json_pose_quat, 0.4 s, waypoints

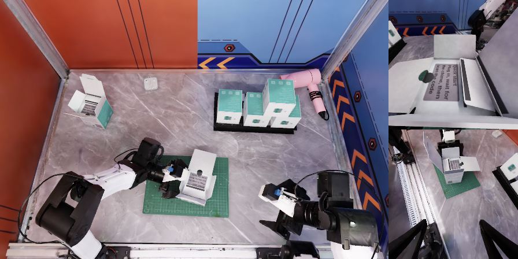R 134 -214 210, 27 58 -77, 91 -42 0, 93. L 227 15 72, -23 -91 -35, -97 24 1, 81. Camera 6 -14 950, 44 1 -90, 1 -100 -1
{"right": {"position": [0.134, -0.214, 0.210], "rotation": [0.182, -0.792, -0.507, -0.288], "gripper": 0.093}, "left": {"position": [0.227, 0.015, 0.072], "rotation": [0.452, 0.507, -0.647, 0.348], "gripper": 0.081}}

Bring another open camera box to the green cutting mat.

{"right": {"gripper": 0.094}, "left": {"position": [0.230, 0.015, 0.070], "rotation": [0.451, 0.511, -0.644, 0.347], "gripper": 0.094}}
